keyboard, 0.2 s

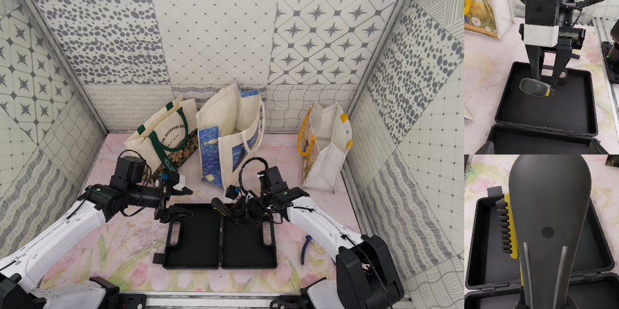R -7 735 348, -80 60 3, 12 11 99, 26. L -136 646 346, 90 44 8, 11 -5 -99, 69. Camera 885, -1 77 63, 100 1 0

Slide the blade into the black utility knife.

R> a5 r2 s2 i1 q1 j1 x26 L> d2 r3 i1 e2 l1
